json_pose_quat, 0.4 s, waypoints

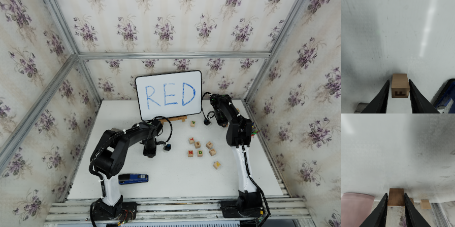R 498 -326 23, 0 -40 -92, 100 6 -3, 29. L 289 149 23, -2 1 -100, -100 1 2, 36. Camera -133 50 875, 65 -2 -76, -2 -100 1
{"right": {"position": [0.498, -0.326, 0.023], "rotation": [0.139, 0.668, 0.715, -0.150], "gripper": 0.029}, "left": {"position": [0.289, 0.149, 0.023], "rotation": [0.001, 0.704, -0.710, -0.011], "gripper": 0.036}}

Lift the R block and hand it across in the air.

{"right": {"position": [0.499, -0.326, 0.058], "rotation": [0.161, 0.673, 0.711, -0.128], "gripper": 0.018}, "left": {"position": [0.290, 0.150, 0.065], "rotation": [-0.022, 0.711, -0.701, 0.052], "gripper": 0.046}}
